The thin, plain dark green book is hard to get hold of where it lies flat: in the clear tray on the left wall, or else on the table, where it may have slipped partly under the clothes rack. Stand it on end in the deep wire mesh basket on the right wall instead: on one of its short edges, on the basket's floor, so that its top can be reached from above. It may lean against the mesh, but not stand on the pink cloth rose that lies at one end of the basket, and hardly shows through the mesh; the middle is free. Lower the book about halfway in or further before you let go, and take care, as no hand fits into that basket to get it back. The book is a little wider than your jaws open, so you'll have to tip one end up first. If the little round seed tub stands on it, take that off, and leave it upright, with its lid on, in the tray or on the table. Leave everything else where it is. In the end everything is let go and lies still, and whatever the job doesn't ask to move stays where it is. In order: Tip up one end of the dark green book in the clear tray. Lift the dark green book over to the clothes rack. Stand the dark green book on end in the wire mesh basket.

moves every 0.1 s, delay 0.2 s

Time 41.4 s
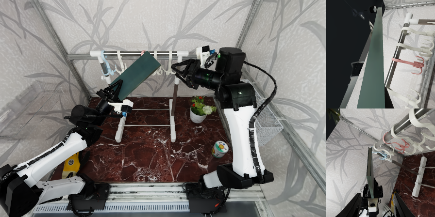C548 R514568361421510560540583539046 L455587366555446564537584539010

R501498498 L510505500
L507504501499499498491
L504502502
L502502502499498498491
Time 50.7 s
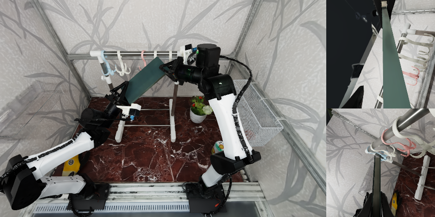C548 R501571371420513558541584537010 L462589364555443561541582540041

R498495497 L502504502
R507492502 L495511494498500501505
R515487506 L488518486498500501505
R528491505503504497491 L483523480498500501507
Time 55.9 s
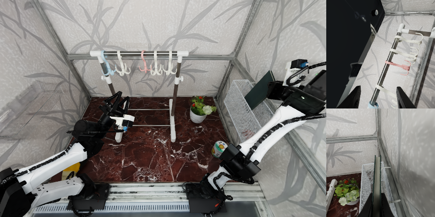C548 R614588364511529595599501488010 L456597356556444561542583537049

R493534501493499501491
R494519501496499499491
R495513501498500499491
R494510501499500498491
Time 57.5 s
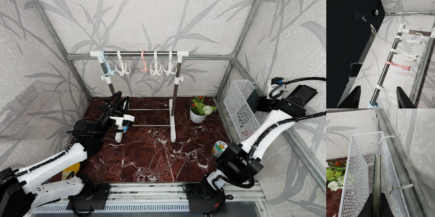C548 R615611366510546588599501488010 L456597356556444561542583537049

R493500499
R493500499
R494500500
R496500500
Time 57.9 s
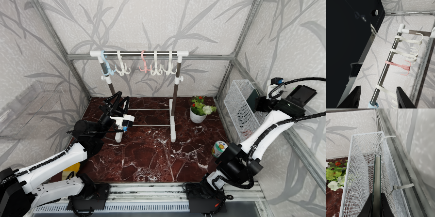C548 R615611366510546588599501488010 L456597356556444561542583537049

hold
hold
hold
R499500499500500502514
R499500499500500501509
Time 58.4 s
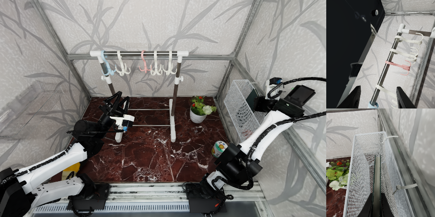C548 R614611366509546589599501489010 L456597356556444561542583537049

R499500499500500501507
hold
hold
R501502500
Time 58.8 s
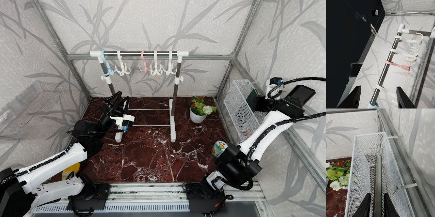C548 R613611366510545589599501489019 L456597356556444561542583537049

R501502500
R501502500499500501511
R501502500499500501511
R501502500499500501507
R502501501
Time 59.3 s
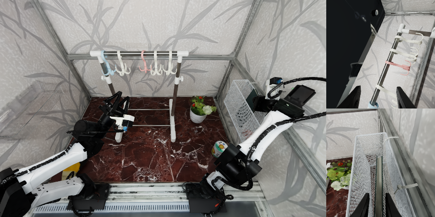C548 R613611366509545589599502489026 L456597356556444561542583537049

R502501501
R502500501
R501491492
R499482482
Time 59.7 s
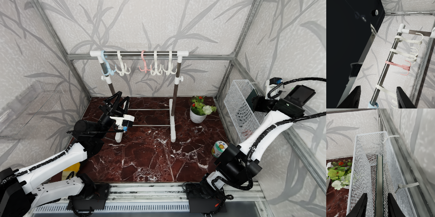C548 R613611366509546588599503489029 L456597356556444561542583537049

R496473474
R490471470
R480469471
R472467471498497503500
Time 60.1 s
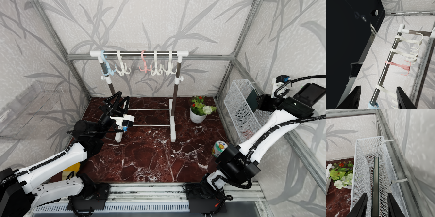C548 R614603361511544589599501487029 L456597356556444561542583538049

R476482480497497504500
R482498488496498505500
R491513495495498506500
R497512498496499505500
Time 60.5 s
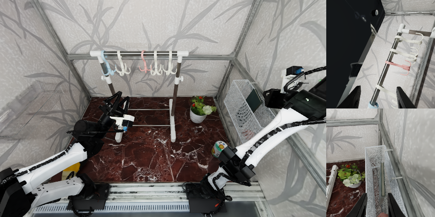C548 R608590353512542590599498488029 L456597356556444561542583538049

R499508499498499502500
R499505500
R499503500
R500503500
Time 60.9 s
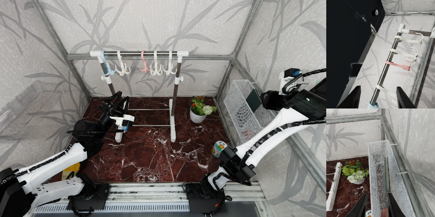C548 R607592352509545589599502489029 L456597356556444561542583538049

hold
hold
hold
R499498499
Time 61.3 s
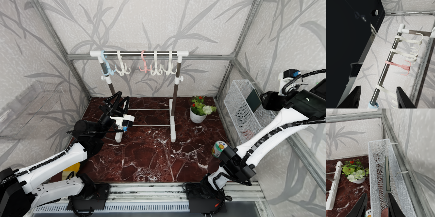C548 R607593352508546588599503489029 L456597356556444561542583538049

R499498499
R499498499
R499497499
R499497500
R500497500
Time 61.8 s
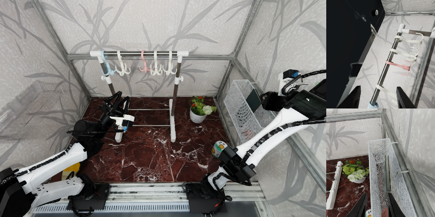C548 R607594352508546588599503490029 L456597356556444561542583538049

R500498500
hold
hold
hold
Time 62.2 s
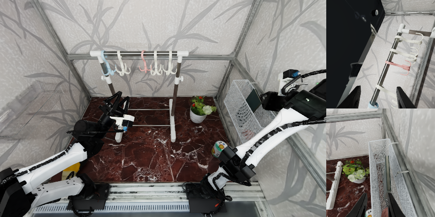C548 R607593352508546589599503490029 L456597356556444561542583538049

hold
hold
hold
hold
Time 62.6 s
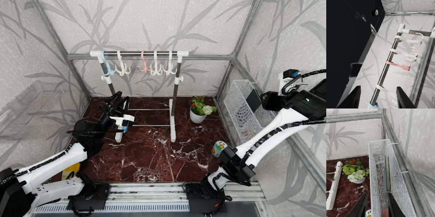C548 R607593352508546589599503490029 L456597356556444561542583538049

hold
hold
hold
hold
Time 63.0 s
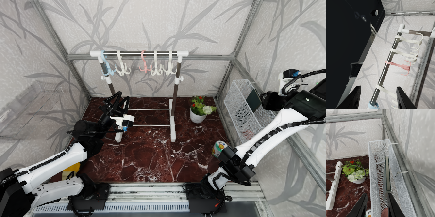C548 R607593352508546589599503490029 L456597356556444561542583538049

done
